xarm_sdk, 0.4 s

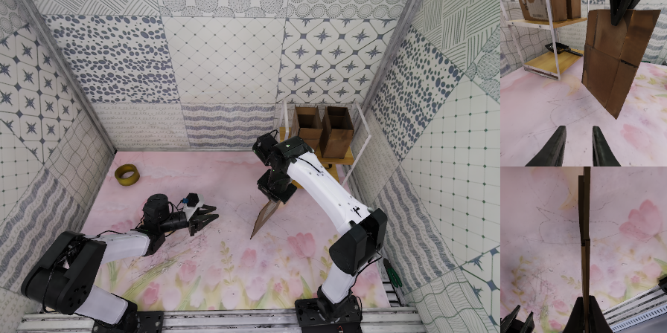R 283 -148 235, 11 3 -99, -68 -73 -10, 3. L 288 45 158, 29 -94 -18, -96 -29 0, 28. Camera -133 -28 888, 64 -7 -76, -7 -100 2
right.set_servo_cartesian([283.1, -148.3, 234.7, -174.2, -3.3, -43.4])
right.set_gripper_position(28)
left.set_servo_cartesian([288.5, 45.1, 157.5, 179.8, -79.5, -72.8])
left.set_gripper_position(260)

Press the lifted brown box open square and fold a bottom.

right.set_servo_cartesian([281.6, -159.8, 224.4, -180.3, -5.2, -45.6])
right.set_gripper_position(0)
left.set_servo_cartesian([284.4, 28.5, 160.4, 180.6, -82.0, -73.6])
left.set_gripper_position(259)
